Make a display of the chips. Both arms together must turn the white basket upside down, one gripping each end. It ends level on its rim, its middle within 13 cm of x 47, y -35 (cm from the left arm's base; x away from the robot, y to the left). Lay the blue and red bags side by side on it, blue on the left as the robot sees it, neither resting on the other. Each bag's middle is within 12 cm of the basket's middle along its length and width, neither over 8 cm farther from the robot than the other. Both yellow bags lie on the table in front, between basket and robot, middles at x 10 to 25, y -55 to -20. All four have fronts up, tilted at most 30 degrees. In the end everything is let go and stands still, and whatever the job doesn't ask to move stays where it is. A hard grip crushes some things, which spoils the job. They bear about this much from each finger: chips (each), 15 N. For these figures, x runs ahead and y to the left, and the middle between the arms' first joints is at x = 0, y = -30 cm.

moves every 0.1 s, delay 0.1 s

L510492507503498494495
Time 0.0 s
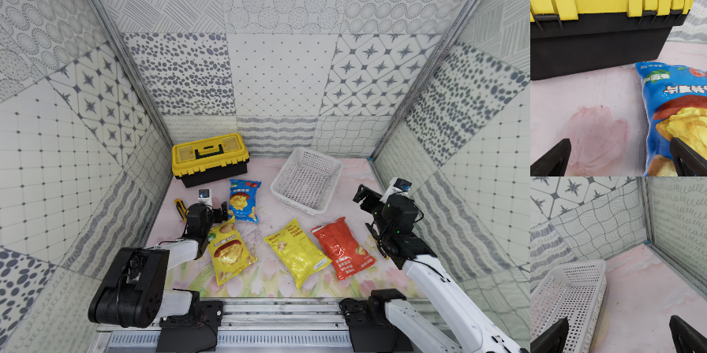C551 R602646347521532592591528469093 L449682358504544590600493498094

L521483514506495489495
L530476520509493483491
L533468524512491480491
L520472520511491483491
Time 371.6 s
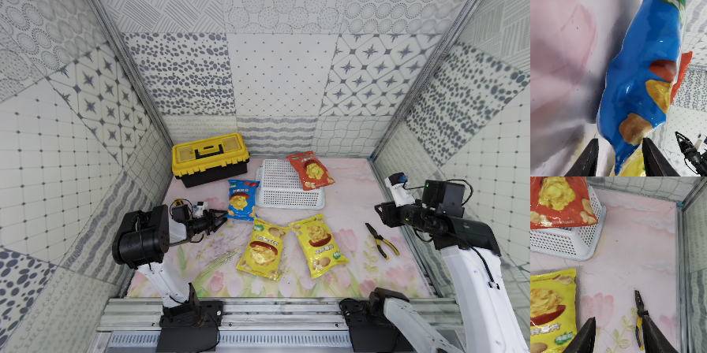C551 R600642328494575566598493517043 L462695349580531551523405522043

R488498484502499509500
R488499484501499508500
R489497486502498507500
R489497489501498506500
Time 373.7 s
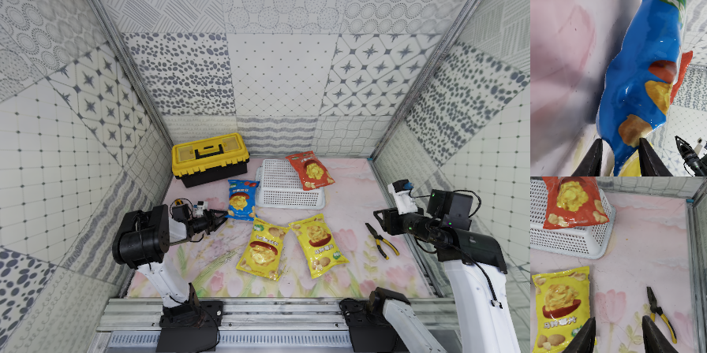C551 R597642323487572568598502517043 L462695349581531550523405522035

L500501498500500500495
L500501498500500500495
L500501498500500500495
L500500499500500500495
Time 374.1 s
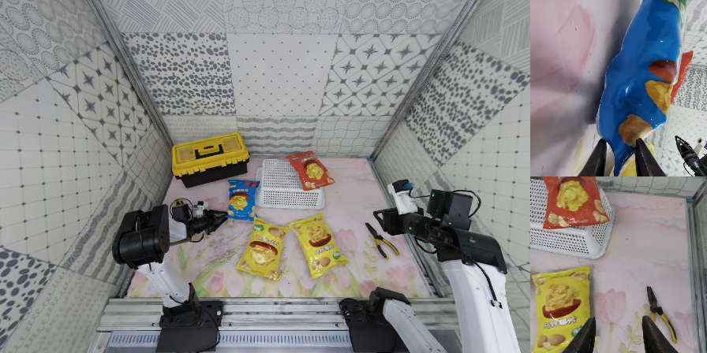C551 R597642323487573568598502517043 L462696349581531550523405522027

L500500499500500500495
L500500500501500500495
L500500500501500500495
L500499500500500500495
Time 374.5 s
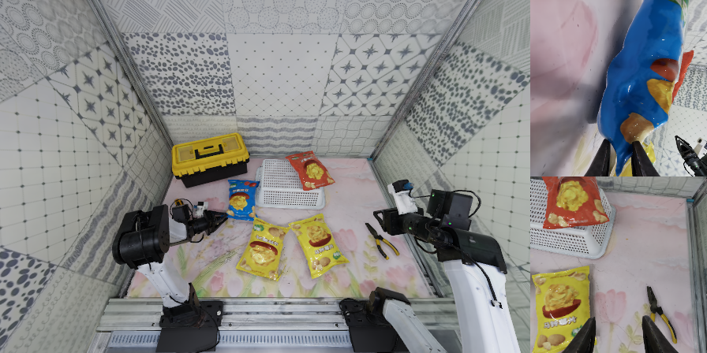C551 R597642323487573568598502517043 L462696348581531550523405522021

L500499501500500500495
L500499501500500500495
L500499501500500500495
L500499501500500500495
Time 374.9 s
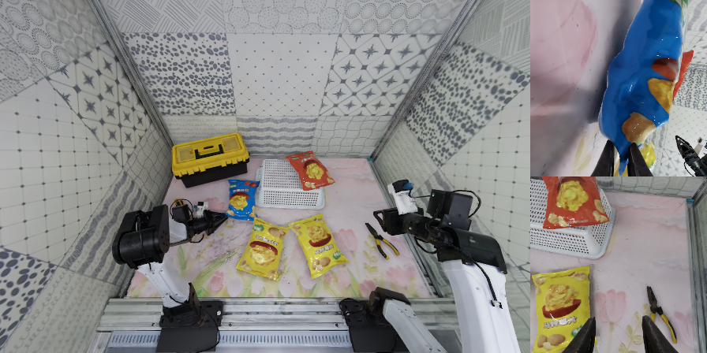C551 R597642323487573568598502517043 L462696348581531550523405522013

L500499501500500500495
L499499501500500500495
L499500501
L498502501
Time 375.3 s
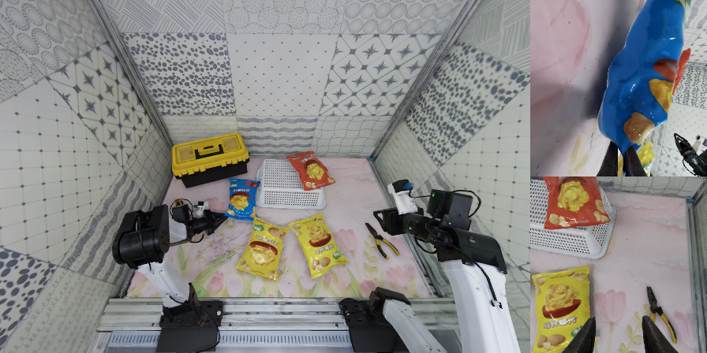C551 R597642323487572568598502517043 L463695348582530549522405520008

L499504501
L498504501
L498504501
L498503501
L499503500
L499503500
L499503500
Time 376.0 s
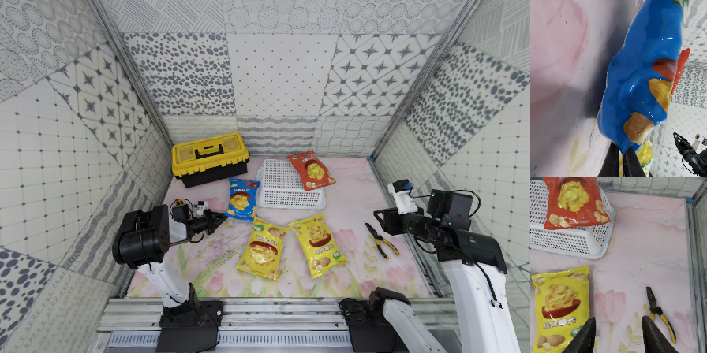C551 R597642323487572568599501517043 L463695348582529549522405521007

L499503500
L499503500
L499502500
L499502500
L499502500
L499502500
L499502500
L499502500
L499502500
L499502500
L499502500
L499502500
L499502500
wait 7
L498500499
L496498499
L493494498
L490491496
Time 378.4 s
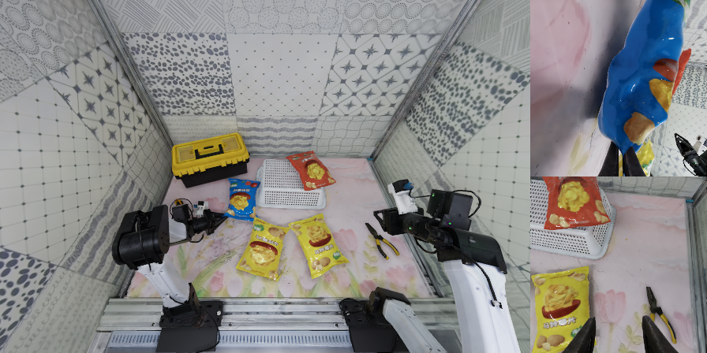C551 R597642323487572568599501517043 L462695348581531549524405521007

L487488495
L486486494501500497500
L487484494501501496500
L488482493502502495500
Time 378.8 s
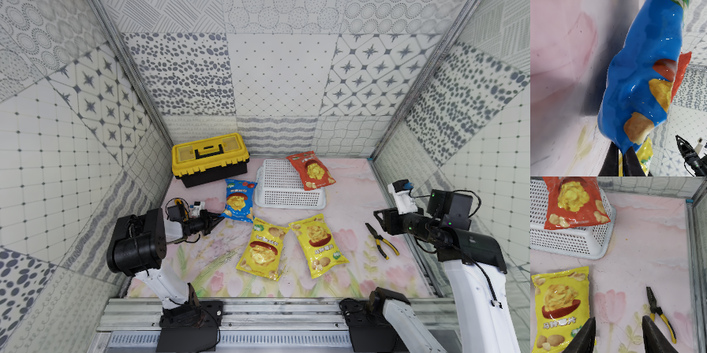C551 R597642323487572568599501517043 L458694347579534551525406523006

L490479493503503495500
L491476492504503494500
L494476493504503493500
L496476494505504492500
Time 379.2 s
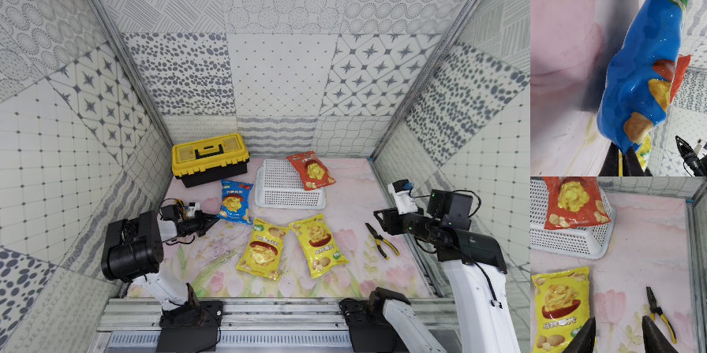C551 R597642323487572568599501517043 L453692345578536551526407526006

L499477497506504492500
L501478499506504492500
L503479500507503492500
L503479502507503492500
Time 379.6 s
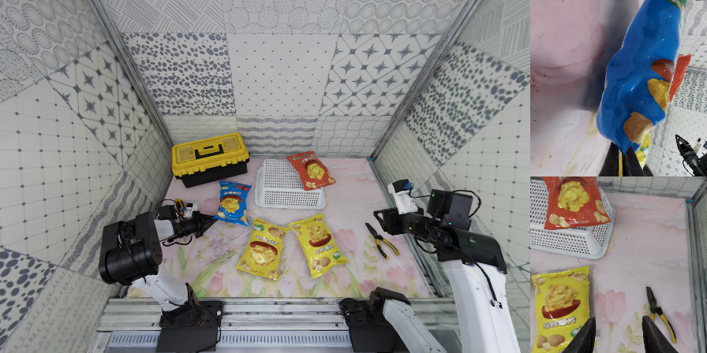C551 R597642323487572568599501517043 L452692344578537550527407526006

L503479502507503492500
L503479501506503492500
L504479502506503492500
L504480502507503493500
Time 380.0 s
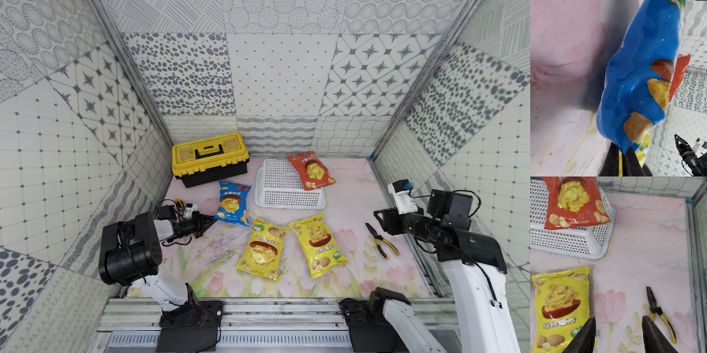C551 R597642323487572568599501517043 L452691344578537550526407527006

L504482503507503493507
L504483502506503494500
L504485502506503494500
L503487502506503495500
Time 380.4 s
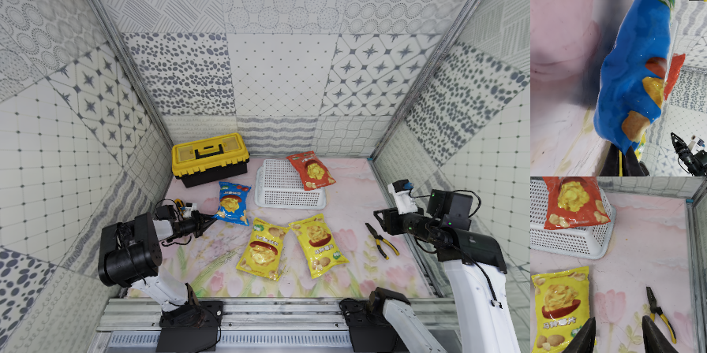C551 R597642323487572568599501517043 L453689344580534550524406525006

L503489502505502496500
L502492502504502498500
L501495501503501499500
L501498501
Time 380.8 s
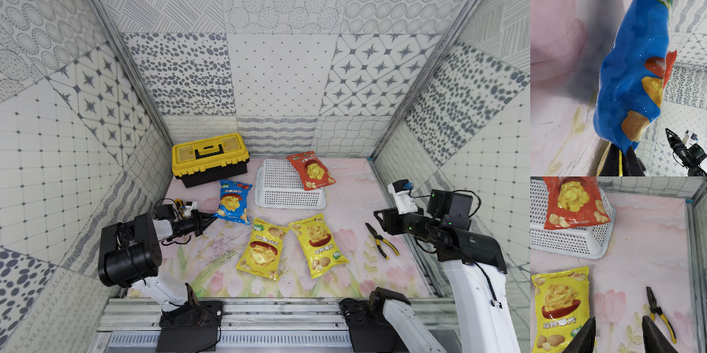C551 R597642323487572568599501517043 L453687344582529550521405522006

hold
hold
hold
L501502499
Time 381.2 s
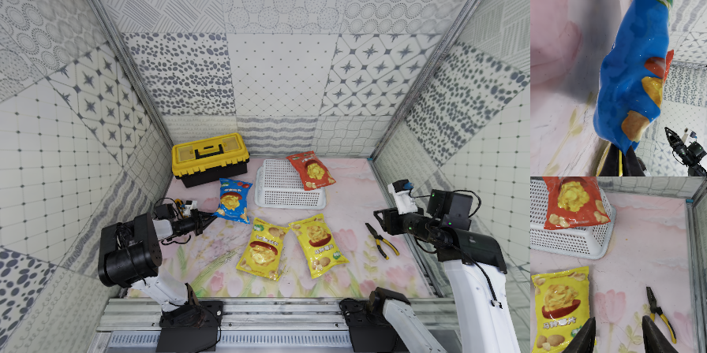C551 R597642323487572568599501517043 L453686345582528550521404520006

L501502498
L501502498
L501502498
L501502498
L501502498
L501498498
L501494498
L501486497498500498500
L502480497497500497500
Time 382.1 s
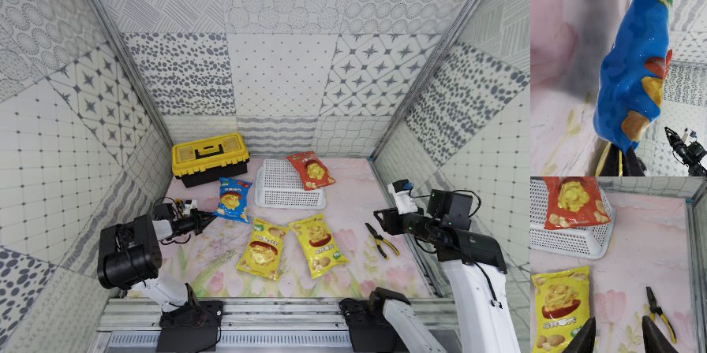C551 R597642323487572568599501517043 L453684344582528551521404519006

L503474497497500496500
L503469499498500495500
L504467501498500495500
L505468502498500495500
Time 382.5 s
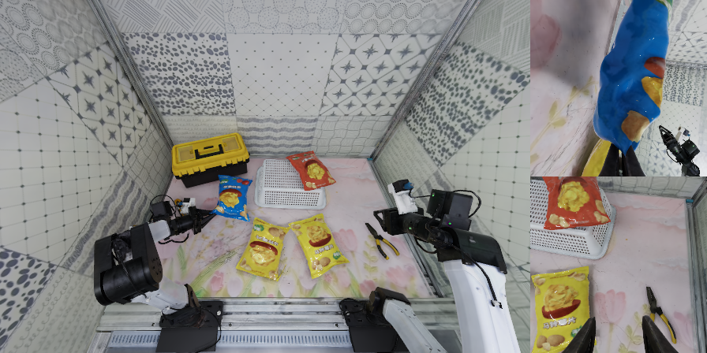C551 R597642323487572568599501517043 L454677343581527551519404519006

L509468503498500495500
L514468504498499494500
L519468506499498494500
L522470508499497495500
